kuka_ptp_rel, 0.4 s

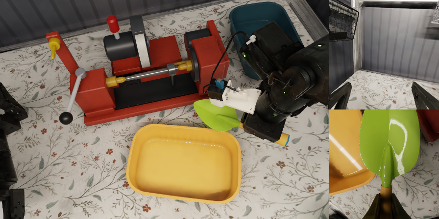R joints 18 82 61 -59 -5 -31, 254 -202 112, 12 14 -98, 77 -64 1, 18. L joints -1 100 24 86 -14 -3, 421 334 197, 96 21 16, 20 -98 9, 93. Camera 61 -12 625, 48 -4 -88, -22 -97 -8

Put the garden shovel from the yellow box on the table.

R: PTP_REL {A1 -11.57, A2 1.32, A3 -1.54, A4 1.80, A5 -1.52, A6 -8.81}
R: GRIP(4.9)
